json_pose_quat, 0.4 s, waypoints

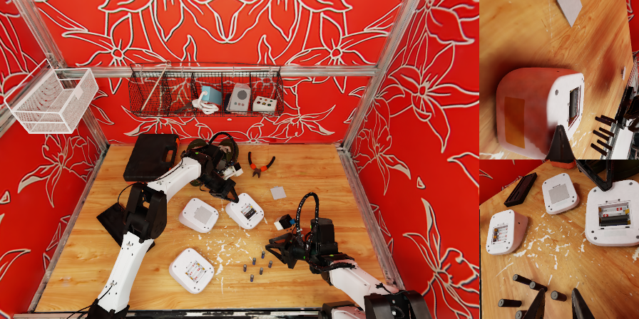R 224 -149 83, 36 81 -46, 79 -53 -32, 25. L 407 -34 66, -21 -67 -71, -50 -55 67, 0. Camera -110 -45 873, 67 0 -75, 0 -100 0
{"right": {"position": [0.224, -0.149, 0.083], "rotation": [0.360, -0.789, -0.328, -0.375], "gripper": 0.025}, "left": {"position": [0.407, -0.034, 0.066], "rotation": [0.383, 0.879, -0.283, 0.002], "gripper": 0.000}}

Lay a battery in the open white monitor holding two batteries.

{"right": {"position": [0.186, -0.156, 0.089], "rotation": [0.378, -0.647, -0.488, -0.449], "gripper": 0.026}, "left": {"position": [0.407, -0.027, 0.045], "rotation": [0.358, 0.892, -0.277, -0.010]}}
